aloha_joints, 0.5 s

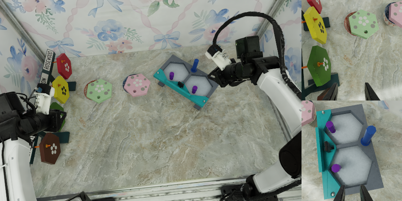R joints 4 98 88 -47 -20 -27, 432 -221 204, 48 36 -80, 59 -81 -1, 22. L joints 24 73 69 -55 23 28, 312 365 227, 59 -17 -79, -22 -97 5, 38. Camera 3 52 853, 47 -2 -88, -9 -100 -2
[0.414, 1.270, 1.209, -0.958, 0.399, 0.487, 0.41, 0.073, 1.710, 1.531, -0.814, -0.343, -0.466, 0.23]

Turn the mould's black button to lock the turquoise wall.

[0.414, 1.270, 1.209, -0.958, 0.399, 0.487, 0.42, 0.072, 1.715, 1.532, -0.819, -0.345, -0.468, 0.24]
